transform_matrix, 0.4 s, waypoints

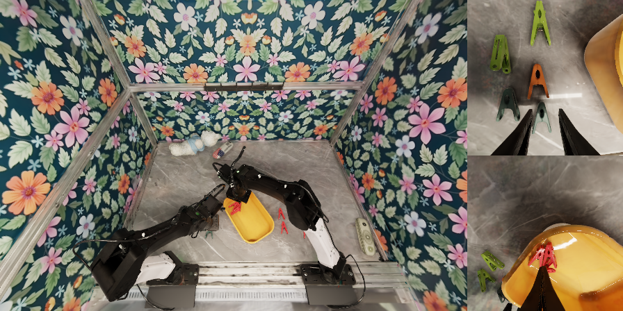R 302 44 63, 8 3 -100, -40 -92 -6, 0. L 195 170 45, 28 -8 -96, -3 -100 8, 37. Camera -109 54 904, 63 1 -77, 0 -100 -1
right matrix: 0.914 -0.398 0.081 0.302 -0.401 -0.915 0.032 0.044 0.061 -0.062 -0.996 0.063; gripper: 0.000
left matrix: 0.959 -0.028 0.282 0.195 -0.005 -0.997 -0.082 0.170 0.283 0.077 -0.956 0.045; gripper: 0.037

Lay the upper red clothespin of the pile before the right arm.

right matrix: 0.915 -0.401 0.055 0.299 -0.402 -0.916 0.013 0.041 0.045 -0.034 -0.998 0.055
left matrix: 0.967 -0.019 0.255 0.194 -0.005 -0.998 -0.056 0.185 0.255 0.052 -0.965 0.076; gripper: 0.038
